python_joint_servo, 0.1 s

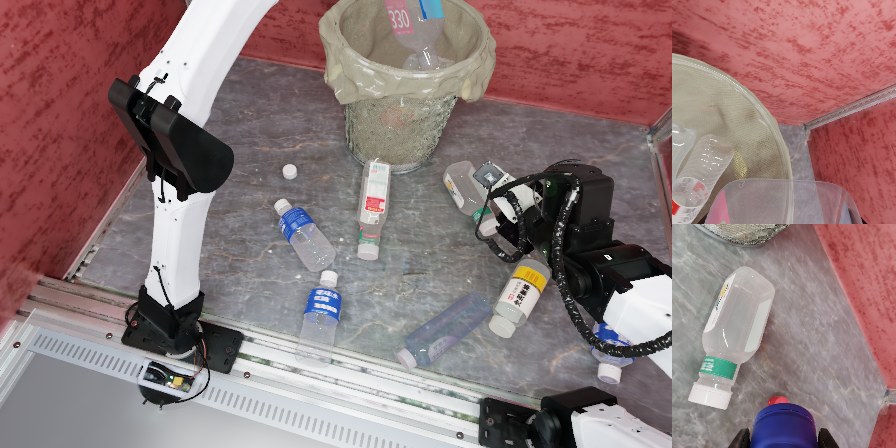R joints 27 61 38 -12 14 -45, 320 -194 167, 82 13 -56, 54 -49 69, 31. L joints -20 121 148 -51 17 -43, 507 62 409, 71 -58 -39, -17 -68 71, 59. Camera -120 2 701, 51 13 -85, 25 -97 0
right.servo_j([0.465, 1.071, 0.666, -0.203, 0.244, -0.794])
right.gripper.move(0.031)
left.servo_j([-0.355, 2.108, 2.578, -0.883, 0.298, -0.749])
left.gripper.move(0.059)

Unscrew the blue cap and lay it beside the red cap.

right.servo_j([0.307, 1.219, 0.844, -0.482, 0.079, -0.864])
right.gripper.move(0.016)
left.servo_j([-0.334, 2.193, 2.657, -0.778, 0.285, -0.672])
left.gripper.move(0.032)
